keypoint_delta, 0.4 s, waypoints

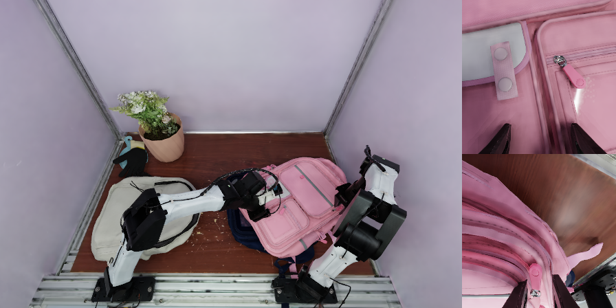R 395 759 365, -16 99 -3, 39 3 -92, 22. L 119 776 381, 59 79 18, 27 1 -96, 56. Camera 876, -1 77 64, 100 1 0

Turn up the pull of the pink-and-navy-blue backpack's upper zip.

R501519506500499494496499502 L492518498484511494486515485
